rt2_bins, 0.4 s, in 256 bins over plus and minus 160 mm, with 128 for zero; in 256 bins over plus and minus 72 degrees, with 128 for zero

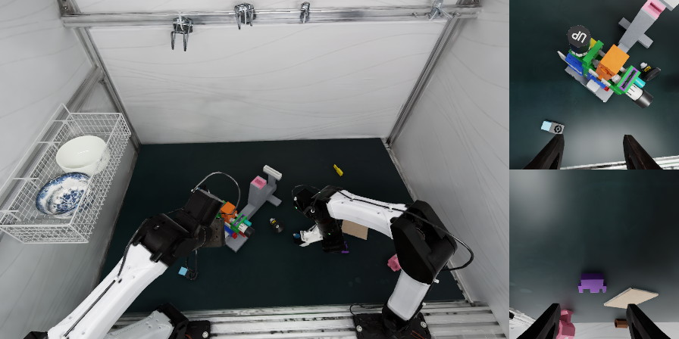R 242 -189 54, 1 -37 -93, 100 1 1, 63. L 210 192 223, 53 -11 -84, -5 -99 10, 59. Camera -129 82 875, 64 -2 -77, -4 -100 -1

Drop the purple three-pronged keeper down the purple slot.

0 128 128 128 128 128 128 72 128 128 128 128 128 128 87
